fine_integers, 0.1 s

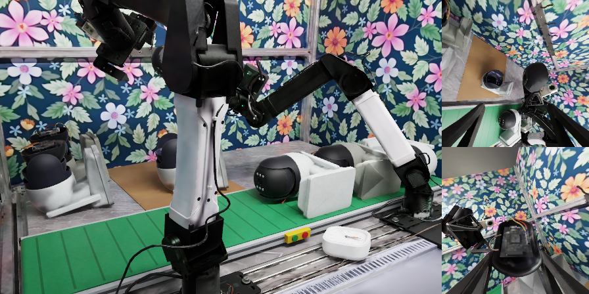R 442 116 343, 40 80 45, 90 -26 -34, 73. L 379 262 382, 68 -56 -48, 5 -61 79, 96. Camera -436 544 411, 81 -51 -27, -53 -85 1
44187,11593,34347,-11436,-4290,-14549,7310,37949,26203,38166,21264,4637,8028,9592

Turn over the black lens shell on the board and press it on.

42152,8429,41652,-8798,-625,-15186,6682,38740,23058,40730,18685,6968,5064,9596
